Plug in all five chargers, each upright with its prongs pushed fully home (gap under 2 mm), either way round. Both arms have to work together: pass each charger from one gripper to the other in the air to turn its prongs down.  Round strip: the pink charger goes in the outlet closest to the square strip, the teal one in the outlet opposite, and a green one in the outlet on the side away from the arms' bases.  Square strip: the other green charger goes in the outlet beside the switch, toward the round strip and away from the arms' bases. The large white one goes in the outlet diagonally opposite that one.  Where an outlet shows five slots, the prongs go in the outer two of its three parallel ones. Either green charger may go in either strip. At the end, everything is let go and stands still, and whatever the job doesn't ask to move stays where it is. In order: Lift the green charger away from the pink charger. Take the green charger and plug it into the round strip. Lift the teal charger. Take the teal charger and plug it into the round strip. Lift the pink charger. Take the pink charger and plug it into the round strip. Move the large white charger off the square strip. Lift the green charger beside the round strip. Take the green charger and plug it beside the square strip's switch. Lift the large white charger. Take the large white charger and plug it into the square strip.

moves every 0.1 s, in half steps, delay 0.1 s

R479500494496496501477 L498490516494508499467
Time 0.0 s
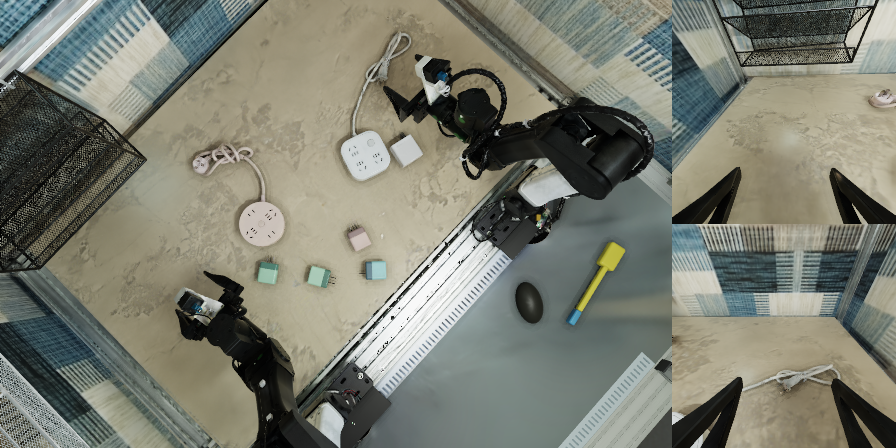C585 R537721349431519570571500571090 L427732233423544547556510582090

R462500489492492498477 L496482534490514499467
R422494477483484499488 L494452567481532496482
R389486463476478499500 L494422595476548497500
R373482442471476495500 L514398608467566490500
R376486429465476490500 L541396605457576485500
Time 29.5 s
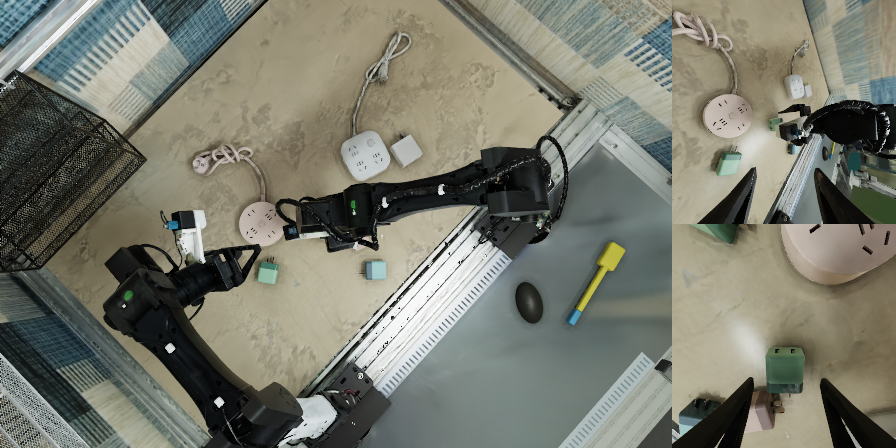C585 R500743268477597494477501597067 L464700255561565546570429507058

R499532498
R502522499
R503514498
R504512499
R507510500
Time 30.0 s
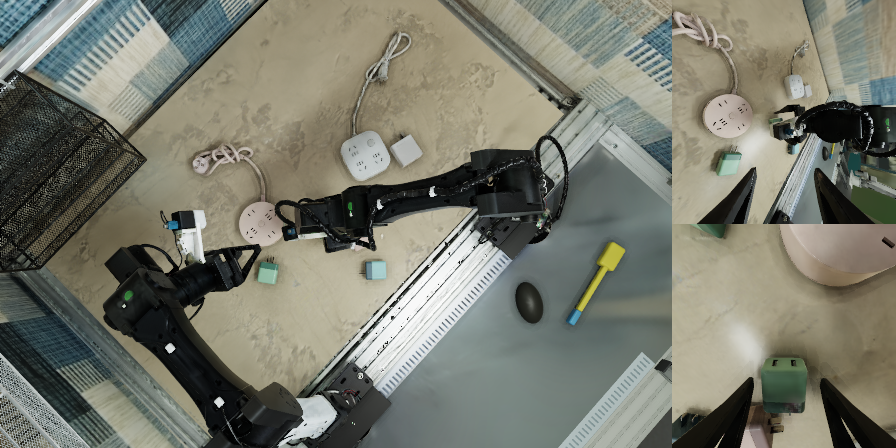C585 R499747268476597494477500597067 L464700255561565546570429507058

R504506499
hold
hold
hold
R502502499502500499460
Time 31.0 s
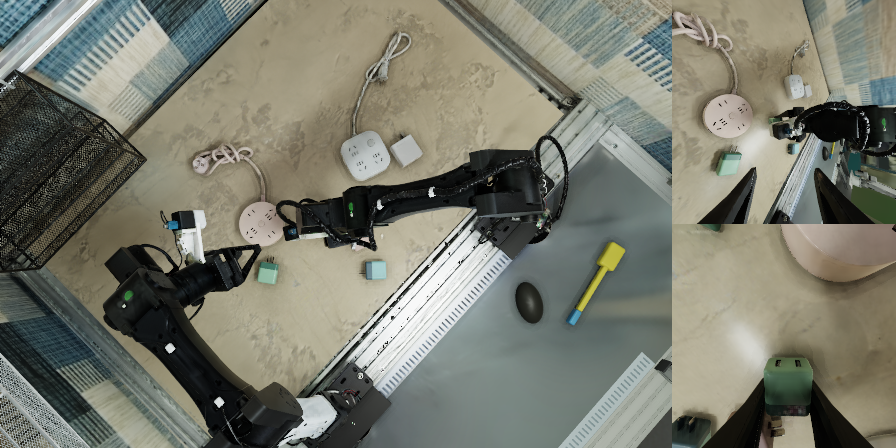C585 R499748268476597494477501597039 L464700255561565546570429507058

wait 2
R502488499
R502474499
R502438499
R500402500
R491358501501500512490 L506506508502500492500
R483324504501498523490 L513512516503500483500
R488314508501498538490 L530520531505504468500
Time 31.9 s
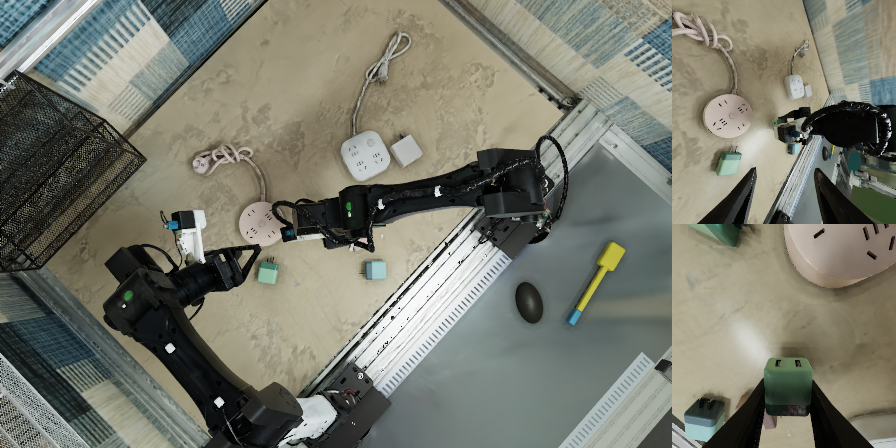C585 R499739267478597494477501597039 L464700255561564546570429507058

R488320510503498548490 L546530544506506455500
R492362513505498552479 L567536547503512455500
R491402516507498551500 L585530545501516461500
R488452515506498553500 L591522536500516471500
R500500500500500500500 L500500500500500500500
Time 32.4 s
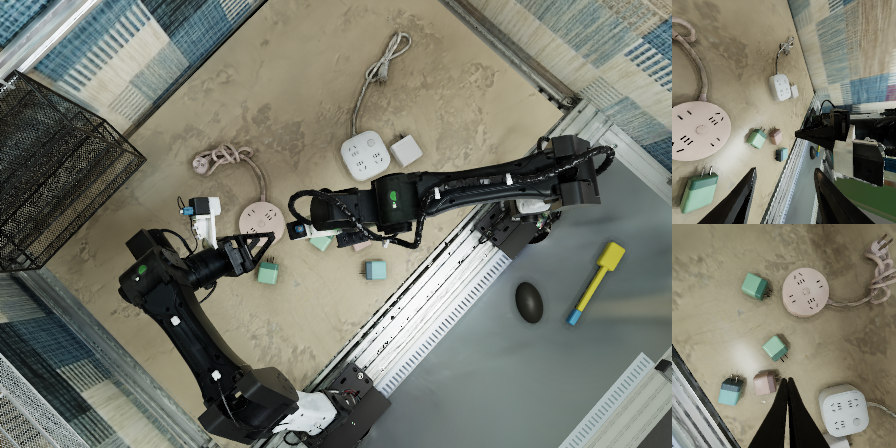C585 R499716268454589494475494597000 L472703261573552544558419500058

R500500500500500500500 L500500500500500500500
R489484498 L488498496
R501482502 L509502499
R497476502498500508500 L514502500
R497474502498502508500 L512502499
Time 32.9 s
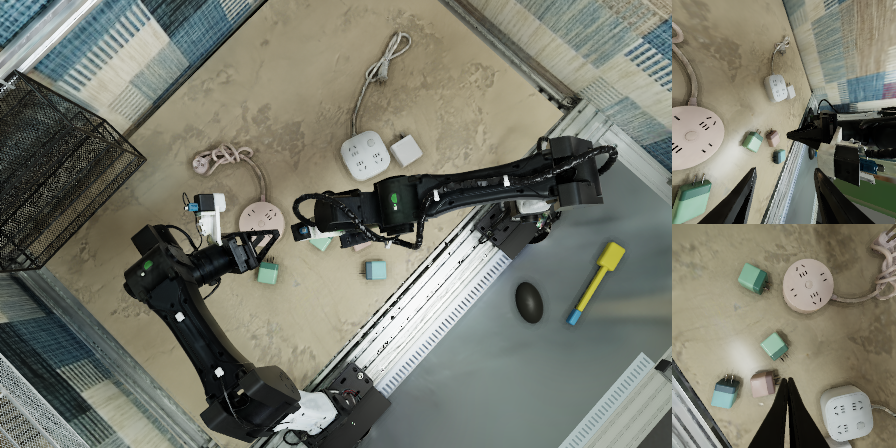C585 R500720268456590494474493596000 L473703262573552544558419499058

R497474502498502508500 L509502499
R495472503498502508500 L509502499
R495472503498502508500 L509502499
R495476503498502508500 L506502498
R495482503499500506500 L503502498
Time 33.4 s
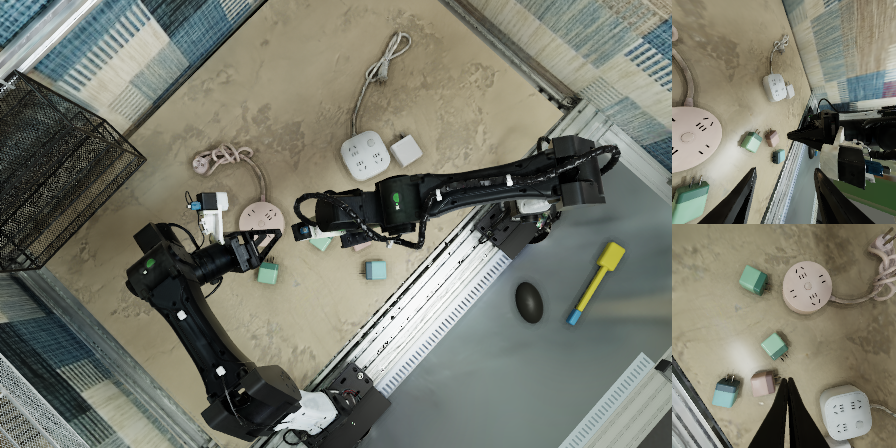C585 R500718268455589494475493596000 L474703262574552544558419498058

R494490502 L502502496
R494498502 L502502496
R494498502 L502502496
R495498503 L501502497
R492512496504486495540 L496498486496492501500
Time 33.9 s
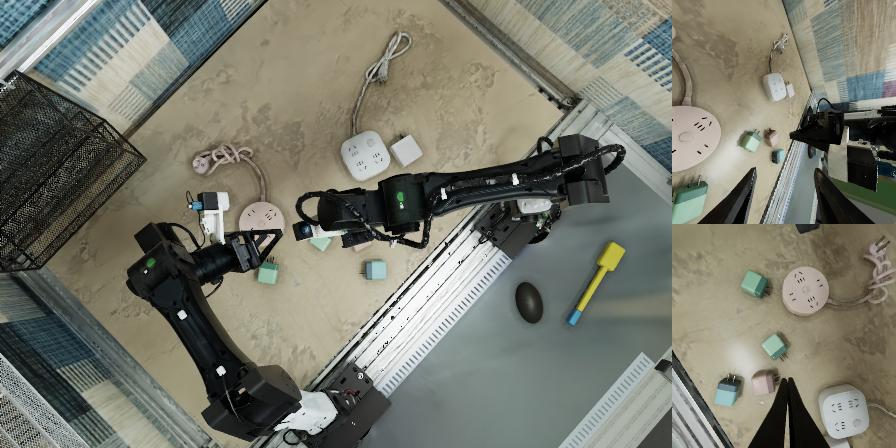C585 R500717268454588494475493596000 L474703262574551543558418498058

R490526488509470489540 L491494475492484503500
R486558476513440477540 L485488452486466504500
R491594468518414462528 L474480438485452510500
R503612472515404457520 L466484419481430510500
R517610482510404457507 L461492413479416512500
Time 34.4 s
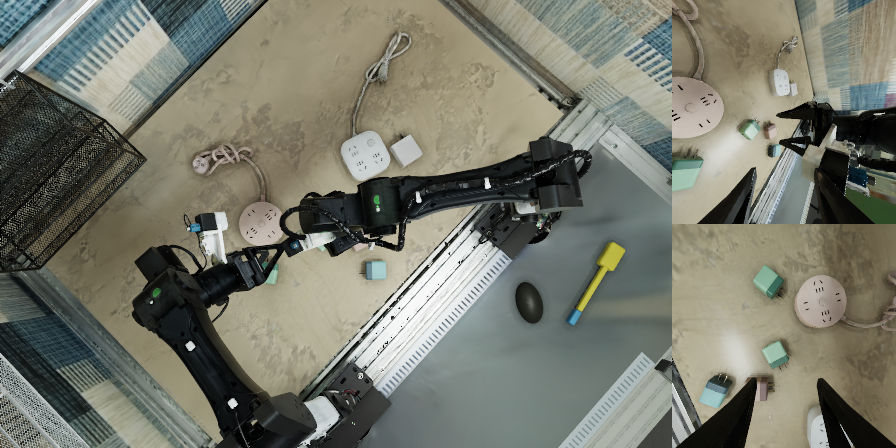C585 R495723265462592488450490586063 L474700253566556550558419514058

R524584496504424466500 L466508417482410505500
R526562507500442474500 L460518428486408504500
R526538507497462481500 L456528448491416501500
R527526501496476483500 L453530462496424498500
R526522495497486485500 L454524478500440500500
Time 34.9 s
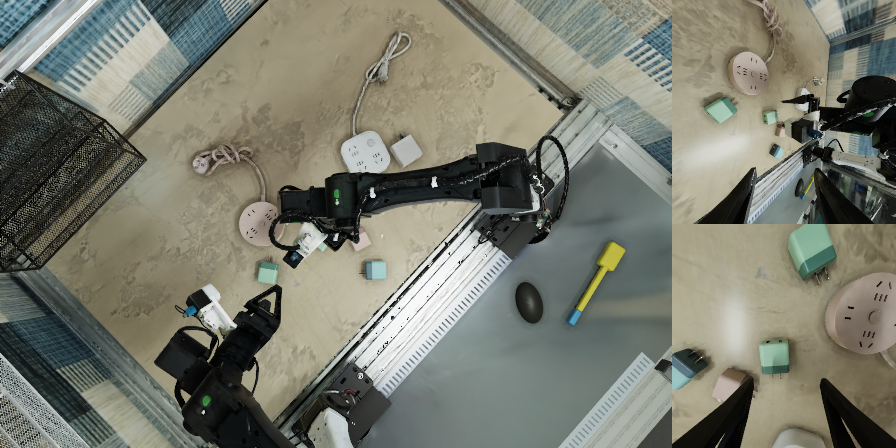C585 R494734266480596481422496563067 L475701234536564568544424548057

R526522492497490485500 L456518488503452501500
R524524493497494485500 L461508499504470502500
R524522493497494485500 L466504506503480505500
R520520494498496487500 L469502511503488505500
R514514496499498491500 L473502510503492505500
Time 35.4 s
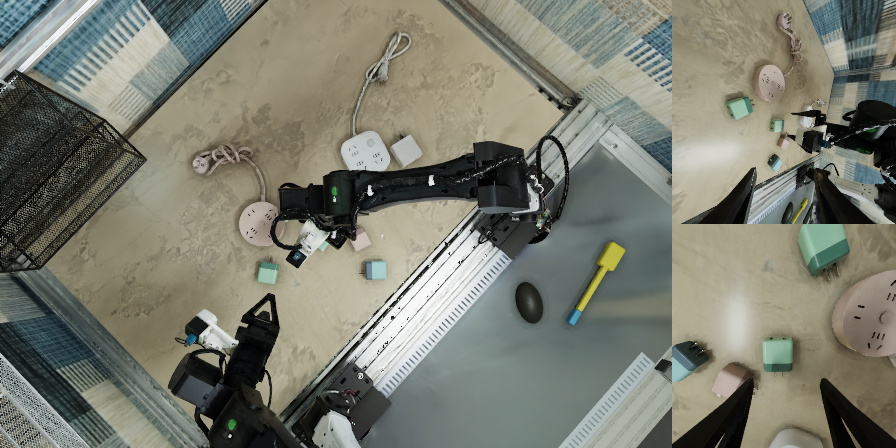C585 R495735266484597479419499558067 L472704229519564574528424558057

R508506497 L477502508503494505500
L478502507502496506500
L480504506502496506500
L484504505
L489504502
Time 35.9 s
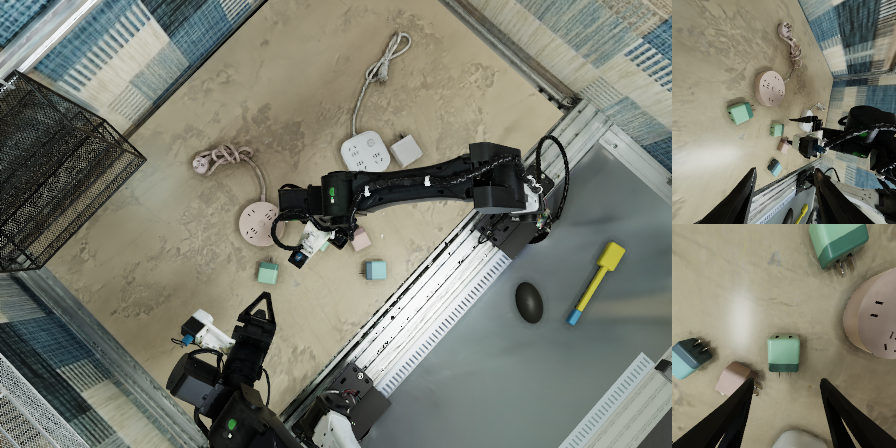C585 R497737266487597479419502558067 L470704230516564575528424558057

L494502502
hold
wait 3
R501514494
R502528489
R499540488
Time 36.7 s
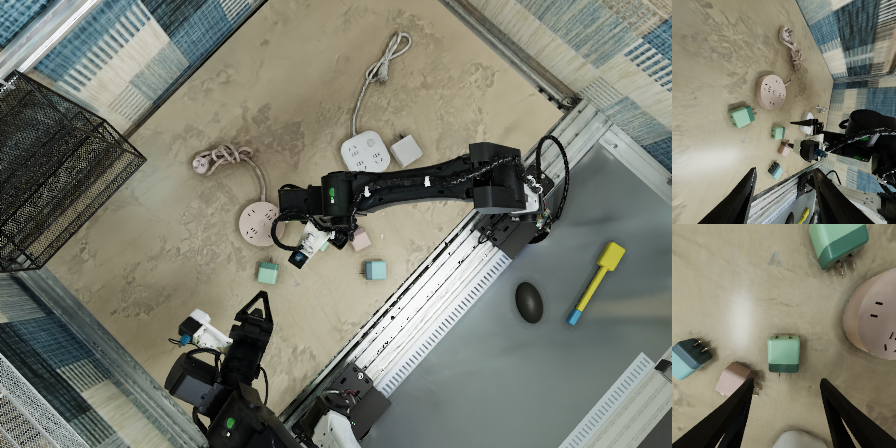C585 R497737265487597479418502558067 L469705230515564576528424558057

R497546488
R490548492
R491550494
R493548493
R493544493
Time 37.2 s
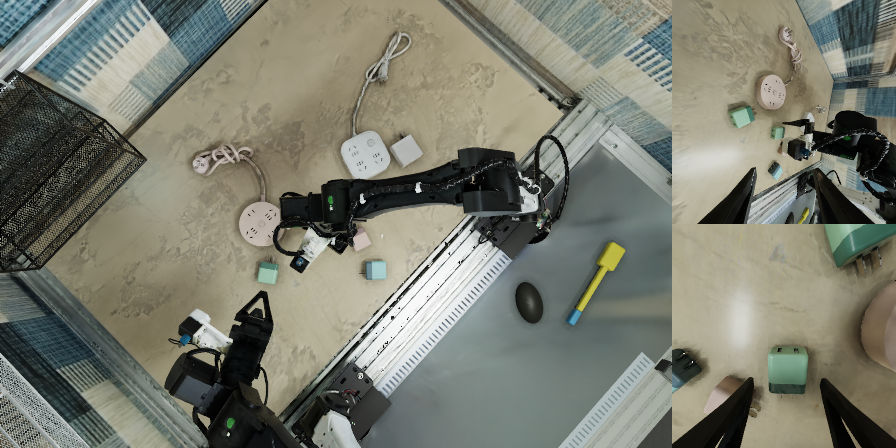C585 R497744263487597479418502557067 L469705230515564576528424559057

R495532496
R497524499
R498516501
R499514503
R501514502
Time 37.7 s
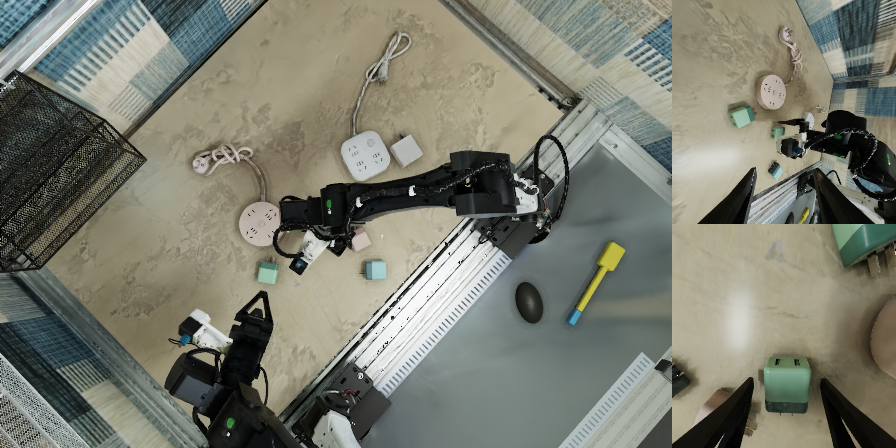C585 R496747262486597478418501557067 L469705230515564576528424559057

R502514503
R502514503
R502510503
R501504502
hold
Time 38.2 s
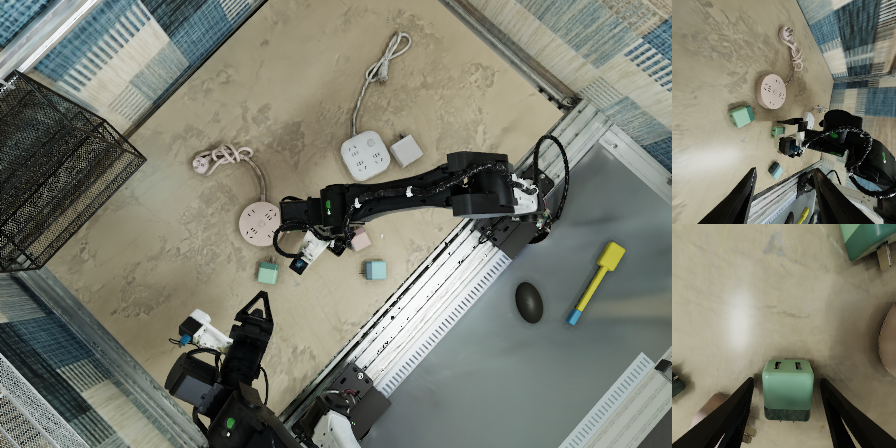C585 R496749262487597478418502558067 L469705230515564576528424559057

hold
hold
R499500503502500499460
R499500503502500499460
R500498500500500500460
R500498500500500500462
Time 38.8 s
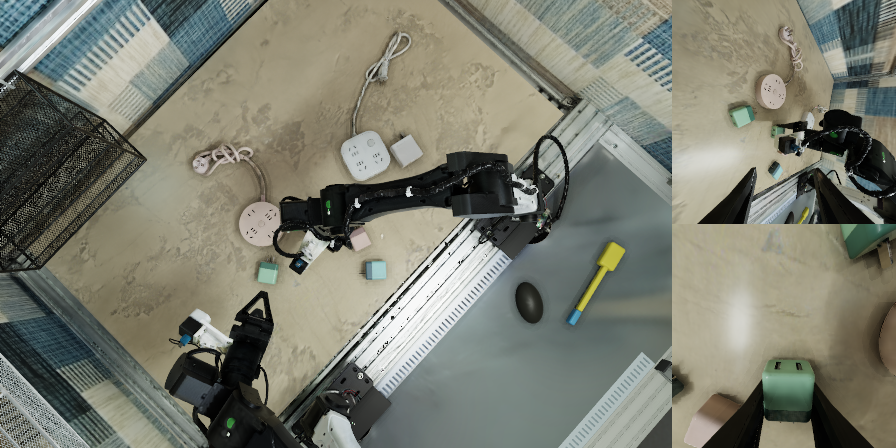C585 R496749262487597479419502558039 L469705230515564576528424559057

R500498500500500500462
R500498500500500500462
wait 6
R498476501 L522498497501500490500
R498454501 L543496496501498480500
R496418498 L573500497503496465500
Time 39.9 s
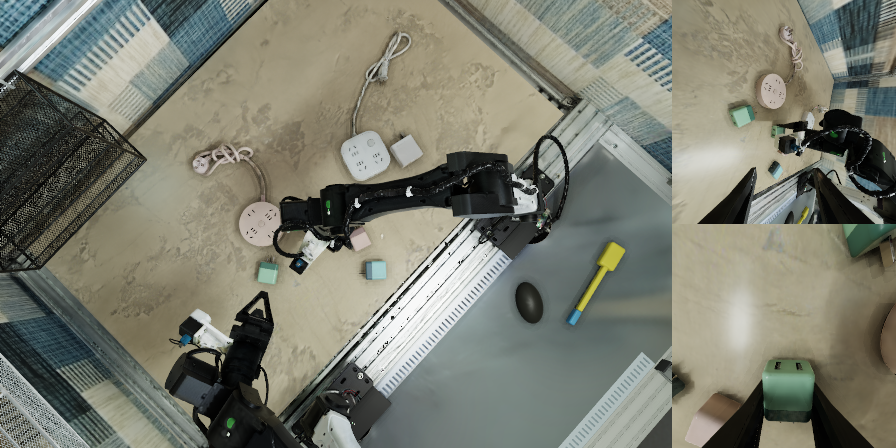C585 R496748262488597479419502558039 L469705230515564575527424559057

R492390496498498504490 L597504498502496453500
R488366474481490508490 L587512508503496457500
R487350456463482510490 L564514517501496466500
R485354431443472516490 L533508517503494476500
R486366418428466519490 L512500514506494487500
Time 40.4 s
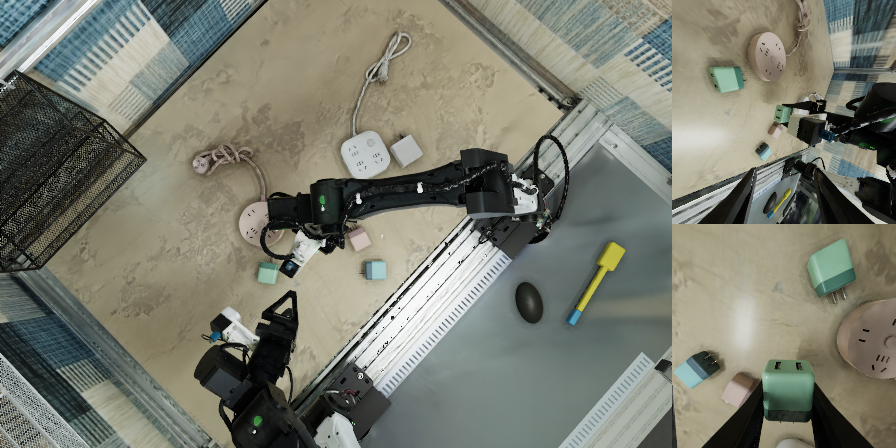C585 R492731259487595472416504555039 L484707230527561574513421560057

R493404416424462519490 L501494509506494494500
R493430423423462522490 L500494507507496496500
R492454438435468521490 L502496503505498497500
R489468450447474521490 L502498503505498497500
R491482465462482515490 L504498502
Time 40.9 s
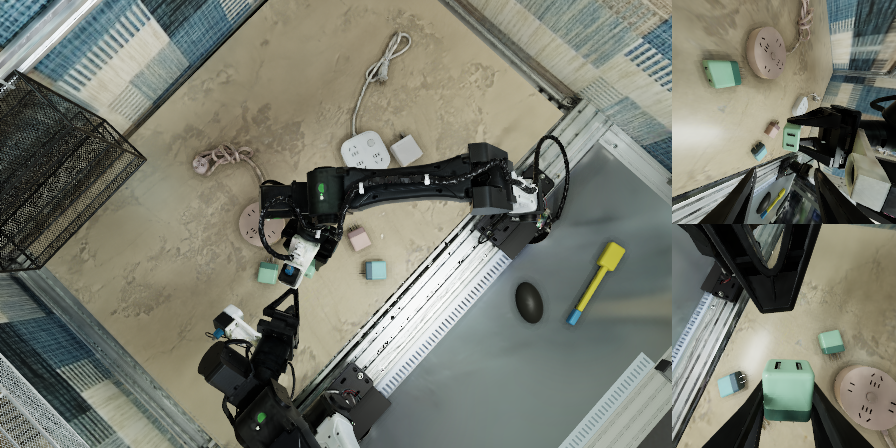C585 R489718247486576437407512535039 L484707232527560575509420560057

R493486478473488510490 L504498502
R495488489481494508490 L501496502
R496488493484496505490 L501498502
R495490496487496506490
R496490498489496505490
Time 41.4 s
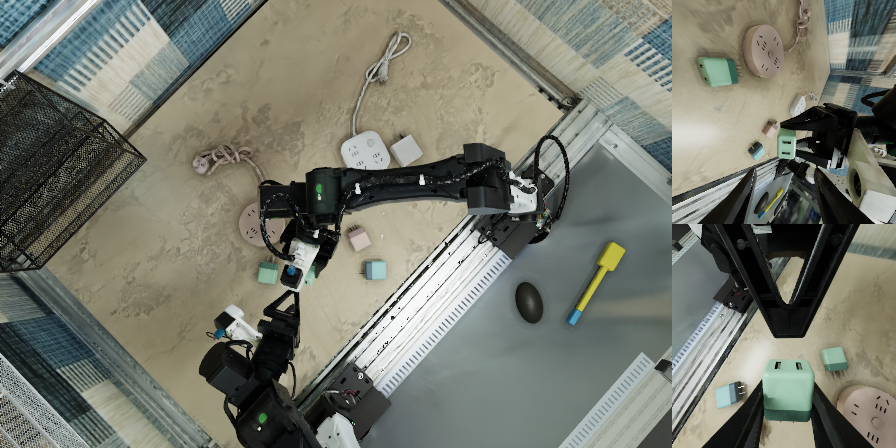C585 R489717243487569429405512530039 L485707232528558577508419558057

R496492498491498504490
R498496497494498502490
hold
hold
hold
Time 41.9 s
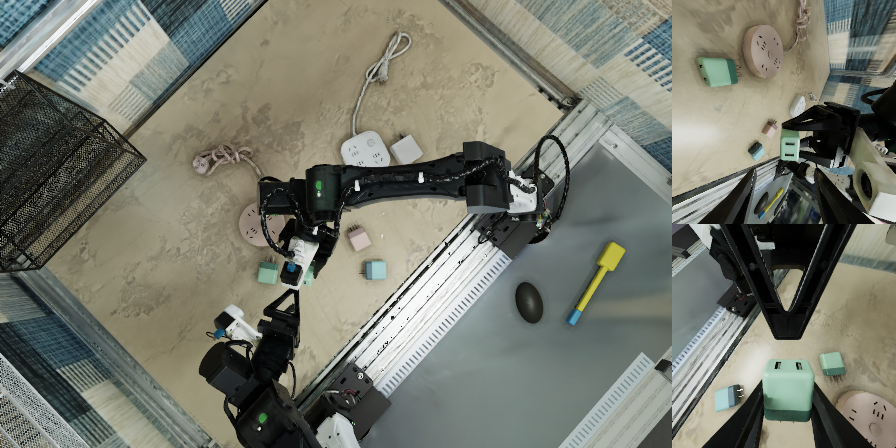C585 R488716243486566426405512528039 L485707232528558577508419558057

hold
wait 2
L506504513
L510508527500502500500
L511514531
L499520532
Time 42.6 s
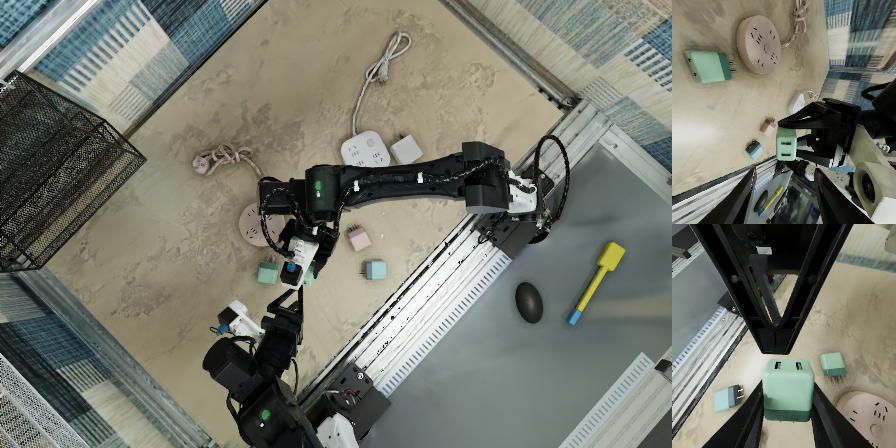C585 R488716243486565426405512528039 L487707234531557576509418557057

L491524530497494502500
L488524529496492505500
L491522530499492506500
L491522530499492506500
L490520528499492506500
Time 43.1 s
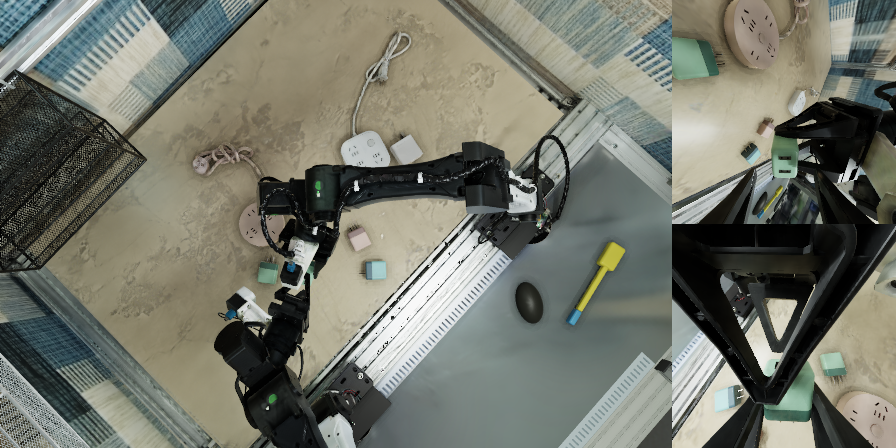C585 R488716243486565426405512528039 L490710239533557576508418557057

L488520529499492506500
L486514522499492506500
L486510514499492506500
L484506508499492506500
L487506506499492506500
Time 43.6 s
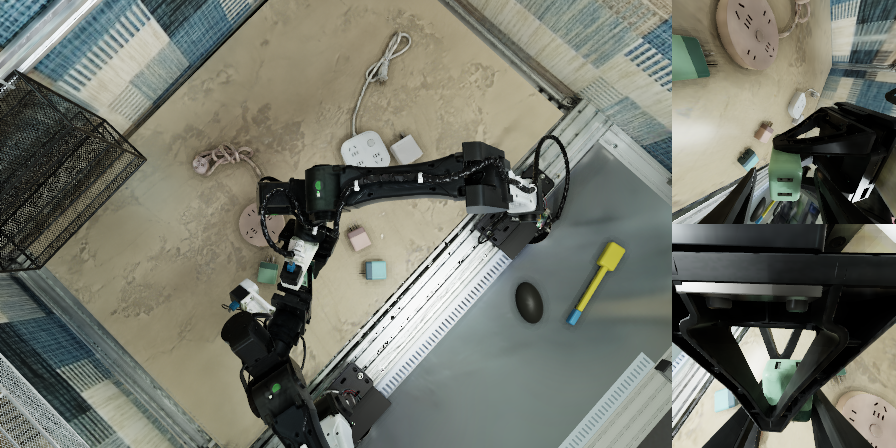C585 R488716243486565426405512528039 L490712242532556576508418557057

L486506504497494507500
L488506503497494507500
L489504502499496506500
L492502503
L497502502
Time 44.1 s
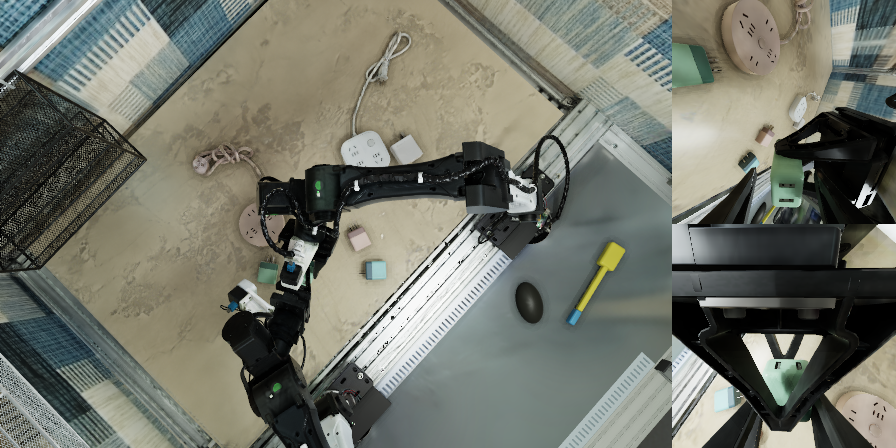C585 R488716243486565426405512528039 L489713243529558576508419558057

hold
hold
hold
hold
L502500499499500498460
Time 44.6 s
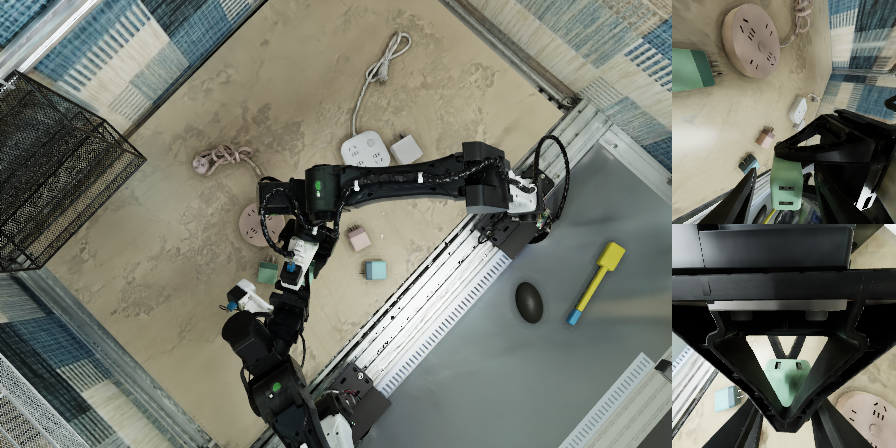C585 R488716243486565426405512528039 L488713243528558577509419558057

L502500499499500498460
L500500500499500498462
L502500499499500498475
L502502499499500498475
L502500499499500498475
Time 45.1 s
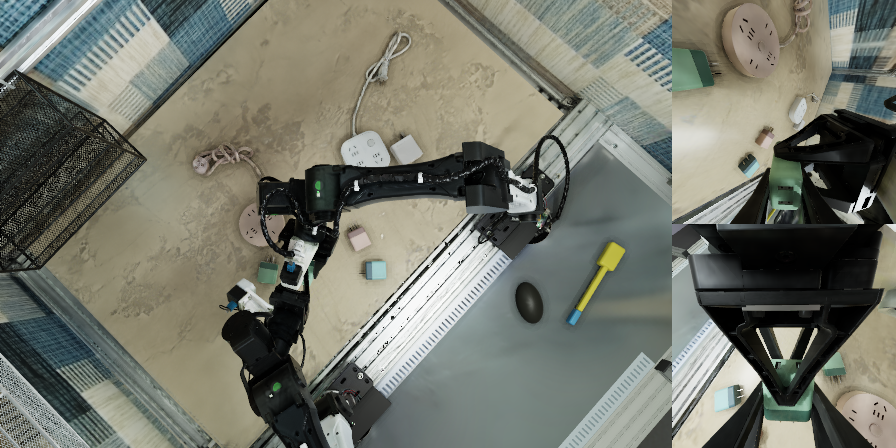C585 R488716243486566426405512528039 L488713243528558577509419558026

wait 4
R501500502500500500527
R501500502500500500527
R500500500500500500524
hold
L498496501
L498496501
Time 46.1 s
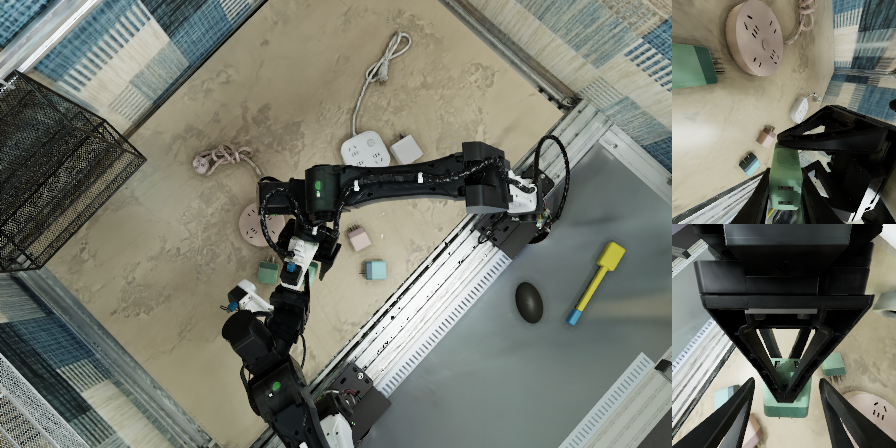C585 R488716243486566426405512528065 L489714243529559576507420559026

R502486513 L498496501
R505472526 L498496501
R507456539 L498496501
R512450547 L499496503
R525452534501502494500 L490488514496496498490
R535458517504504488500 L479478523488490493490
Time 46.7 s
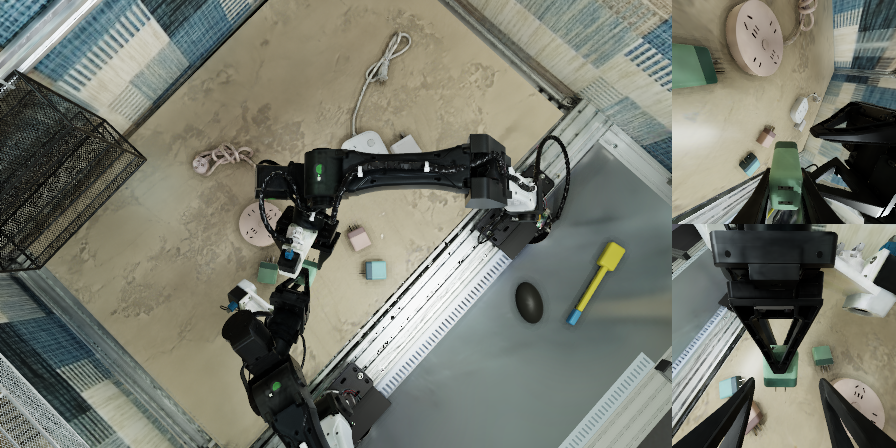C585 R487709250484566427405510530065 L489714243529559576507420559026

R560456496510514479500 L454464547472476487490
R574440482517522475500 L438454562459466482490
R601426472523536470500 L420460579441450476490
R618426465527548465500 L409470584430438474490
R620464468529558457500 L403484586424426479490
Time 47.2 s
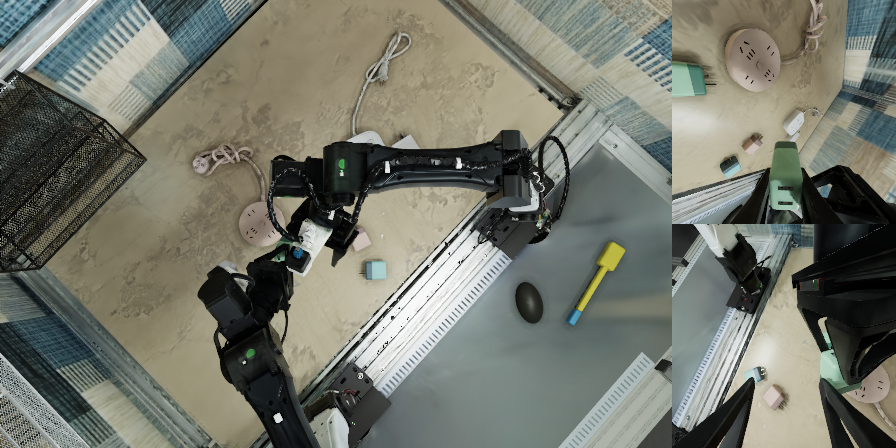C585 R498701250484574435411519543065 L479705257525570567491433574026

R603494482531568456500 L409512570413420481490
R577534500533578452500 L425544542410416483490
R558560505537582451500 L435562521409418489490
R542588506543586452500 L451572492416426496490
R532604505548586456500 L460570476425434502490
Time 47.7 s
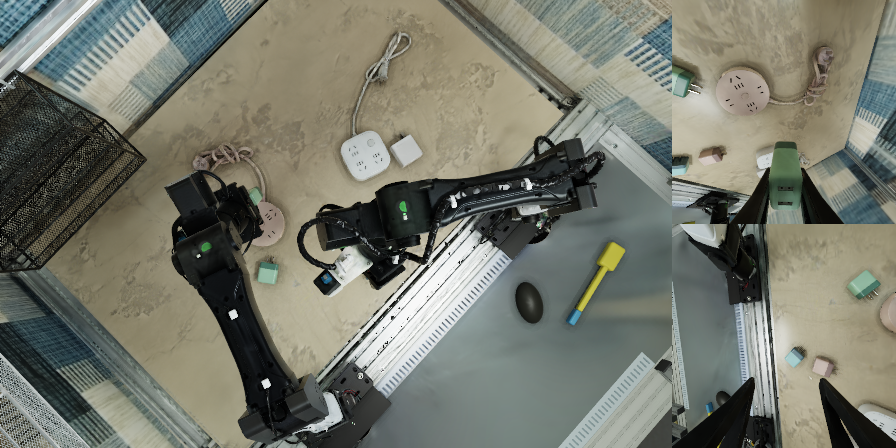C585 R517702244489590458441528576065 L462705280509591540453468582026

R524624508552586463500 L475564459436446504490
R517640511556586468500 L483554456444456506490
R510640515551572479500 L489548454456468505490
R505622516543558489500 L493544457463478503490
R497586514529540500500 L497554459467484500490
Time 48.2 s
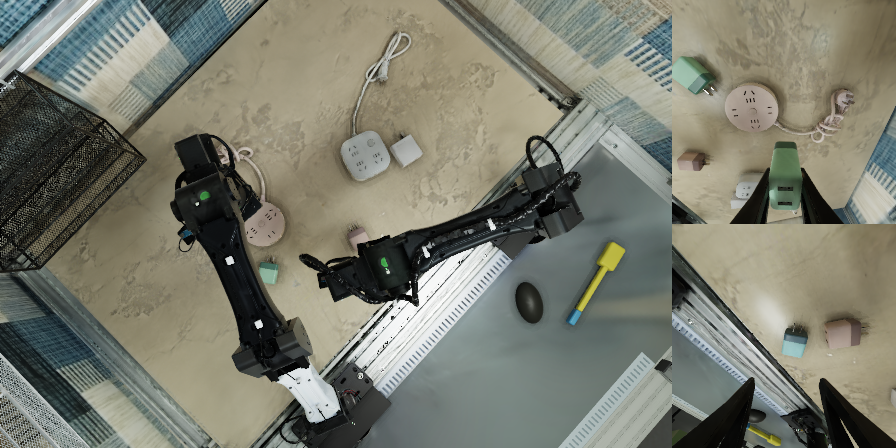C585 R525727243504600491486510599065 L457714281500599516433488573026

R492558510517526508500 L497562463470490498490
R490534507510514508500 L499566469473492499490
R493520504507508507500 L500564471474494498490
R494512502505502504500 L498550475478494500490
R499510503 L499538477481496500490
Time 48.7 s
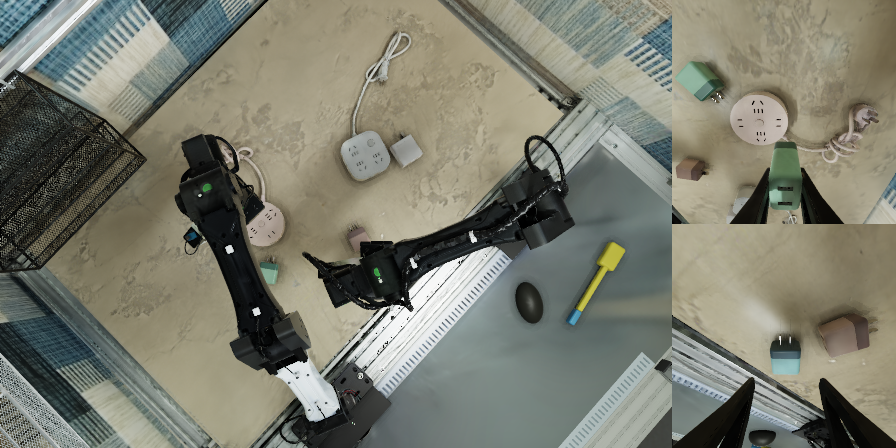C585 R524735245502600499500501600065 L457722279501600507430496572026

R502510503 L498528475484496501490
R502510503 L500524474484496501490
R504510502 L500522474484496501490
R504508502 L500518474484496501490
R503506501 L501516476486496500490
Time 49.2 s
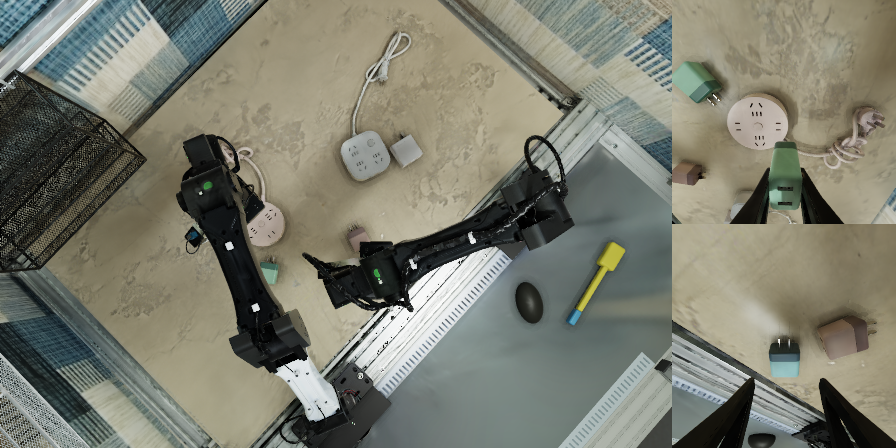C585 R524736245502600500500500600065 L457724279501600506430497571026

L503516479487498499490
L503512483490498499490
L503504491494500499490
L502500496
hold
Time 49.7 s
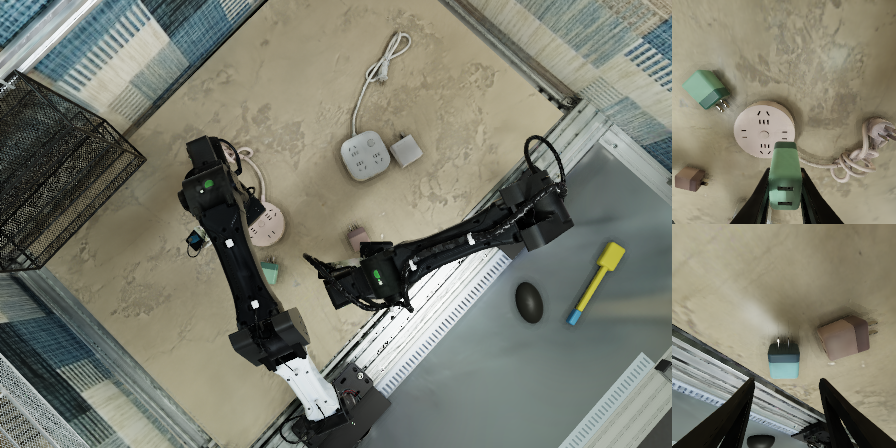C585 R524736245502600501500499600065 L457726276501600500429501570026

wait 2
L499496503
L499496503
L499496503
L499498503
L499498503
L499498503
R502514496500498500500 L502500503
R504528492500494500500 L506502501
R503538493 L504502502501502502490
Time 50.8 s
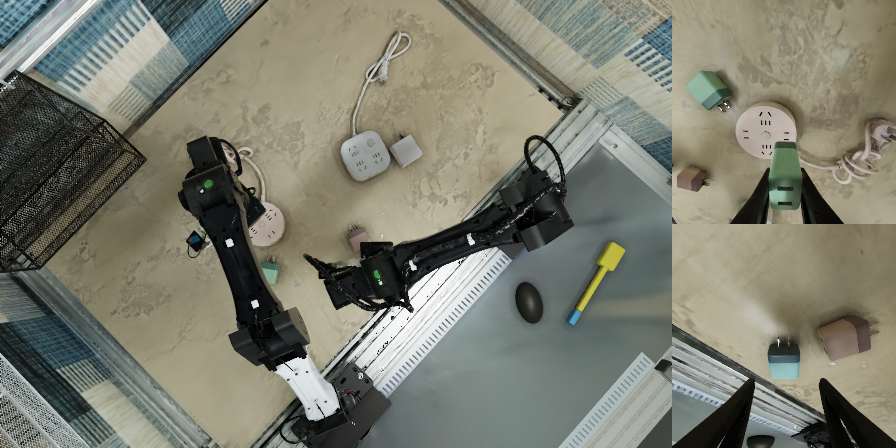C585 R525737245502600501499499600065 L457726276501600499429502570026

R498540494 L499502503499506503490
R492538496 L497502502501504504490
R489534495499498506500 L494508502
R488532496497498507500 L493514500
R488530496499498506500 L493518500
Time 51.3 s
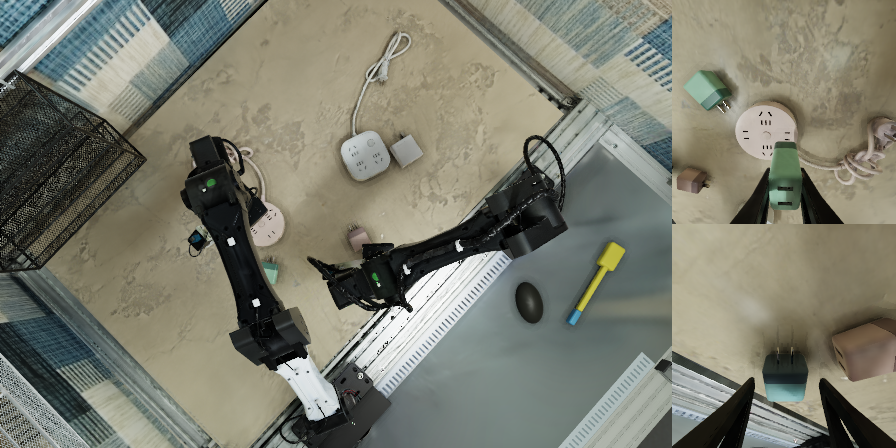C585 R526746244504600502498498600065 L458728276501600498430502571026

R489518498 L493512500
R489508498 L492506503
R492500498 L492502503
R493498500 L493500500
R494498499 L493498500
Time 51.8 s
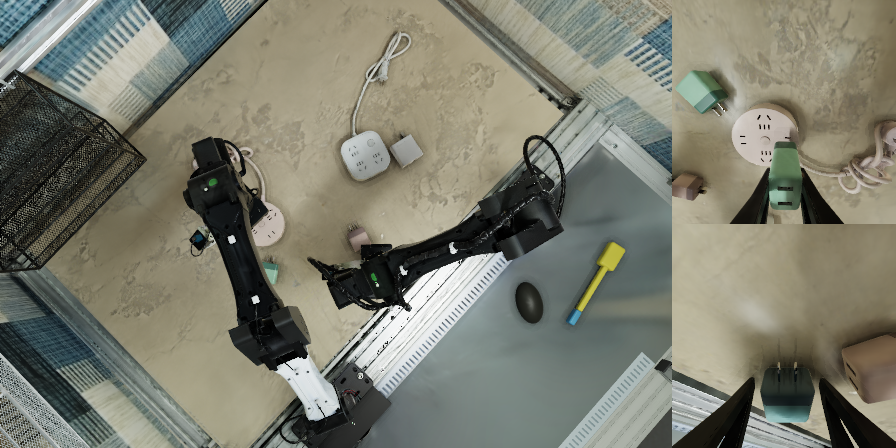C585 R526749244502600501498499600065 L457730276501600498430502571026

R496498501 L494498499
L494496499
L494496499
L494494499
L496490501
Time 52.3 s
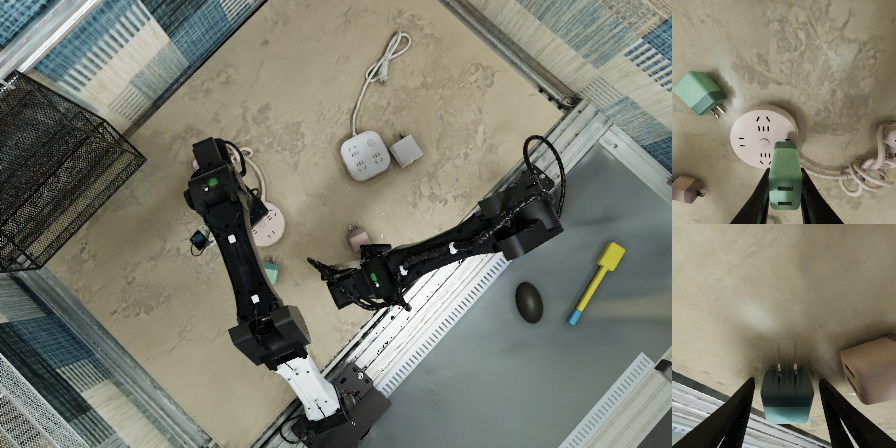C585 R525749244502600502497498600065 L457731276500600497430502572026

L498490501
L500488500
L500488500
L500488500
L498488501
